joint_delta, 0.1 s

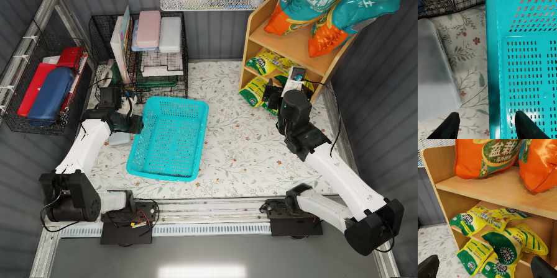R joints 25 52 46 -4 35 9, 330 -250 317, 97 -15 -17, -16 -98 -6, 90. L joints -1 72 55 -46 3 9, 302 286 139, 45 -8 -89, -18 -98 0, 55. Camera -186 -5 936, 46 1 -89, -2 -100 -2

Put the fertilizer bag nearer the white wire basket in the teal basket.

R545568620524648507500 L597535503563488470509
